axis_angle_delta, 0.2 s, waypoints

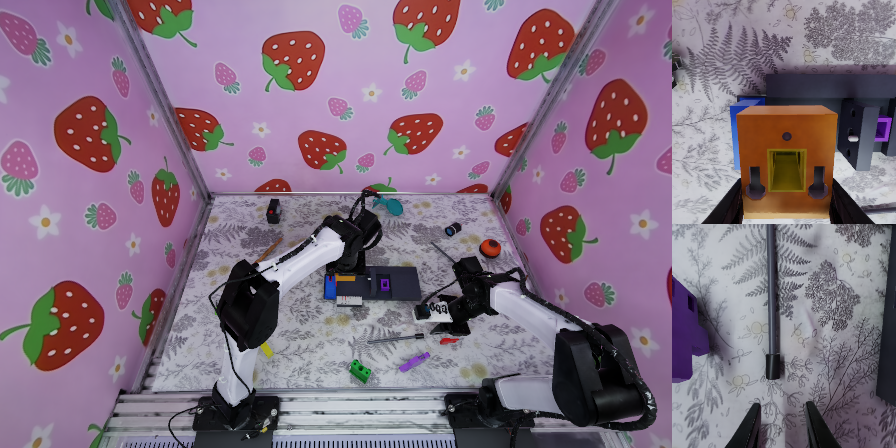R 196 -201 57, -1 45 -89, 100 9 3, 31. L 330 37 129, 24 -2 -97, -2 -100 1, 56. Camera -123 66 883, 64 0 -77, -1 -100 0

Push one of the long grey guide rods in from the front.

right position: -0.9 0.6 -0.3; rotation: 0.59 0.63 0.51 3.2; gripper: 3.1
left position: 0.0 -0.3 -0.2; rotation: 0.38 -0.80 0.47 2.1; gripper: 1.5
